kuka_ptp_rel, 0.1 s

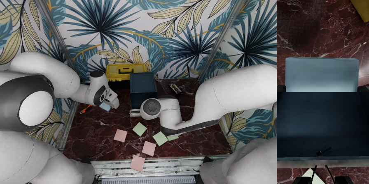R joints -18 3 14 -145 -50 156 138, 313 3 185, 40 1 -92, 4 -100 1, 26. L joints 27 1 17 -153 -1 153 62, 407 267 152, 0 0 -100, -52 -86 0, 74. Camera -67 64 872, 63 -2 -78, -1 -100 1

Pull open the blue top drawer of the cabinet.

R: PTP_REL {A1 -0.14, A2 -0.02, A3 0.19, A4 -0.02, A5 0.00, A6 -0.02, A7 0.04}
R: GRIP(21.0)
L: GRIP(69.6)
